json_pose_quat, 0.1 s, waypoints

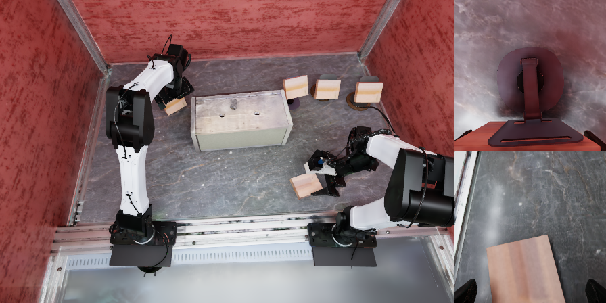R 171 -228 52, -6 66 -75, 99 10 2, 94. L 487 258 64, 26 21 -94, 61 -79 -1, 94. Camera -138 35 845, 46 2 -89, 1 -100 -1
{"right": {"position": [0.171, -0.228, 0.052], "rotation": [0.259, -0.623, -0.697, -0.245], "gripper": 0.094}, "left": {"position": [0.487, 0.258, 0.064], "rotation": [0.058, -0.933, -0.318, -0.159], "gripper": 0.094}}

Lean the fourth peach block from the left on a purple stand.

{"right": {"position": [0.175, -0.219, 0.028], "rotation": [0.266, -0.624, -0.695, -0.237], "gripper": 0.095}, "left": {"position": [0.486, 0.261, 0.067], "rotation": [0.061, -0.932, -0.315, -0.166], "gripper": 0.095}}
